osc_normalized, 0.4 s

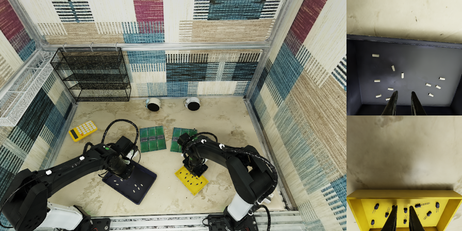R 215 -166 27, -5 -3 -100, -74 -67 5, 16. L 209 152 60, 11 -10 -99, -46 -89 4, 19. Camera -127 -61 884, 63 -1 -77, -3 -100 -1

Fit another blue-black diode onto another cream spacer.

[-0.005, -0.002, 0.005, 0.001, -0.002, 0.005, 0.65, -0.003, -0.002, -0.004, -0.003, 0.004, 0.002, 0.61]
